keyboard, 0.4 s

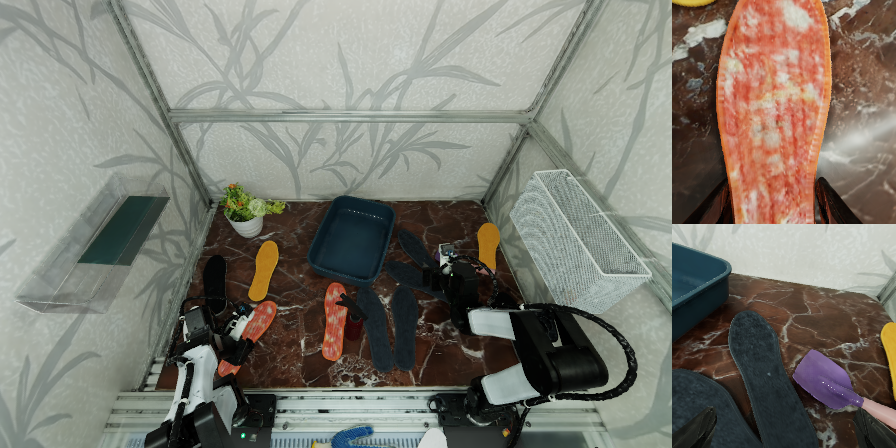R 331 794 498, 3 42 91, 99 -16 4, 94. L -270 873 281, 19 90 39, 91 -1 -41, 55. Camera 889, 0 77 64, 100 0 0

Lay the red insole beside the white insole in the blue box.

L> x6
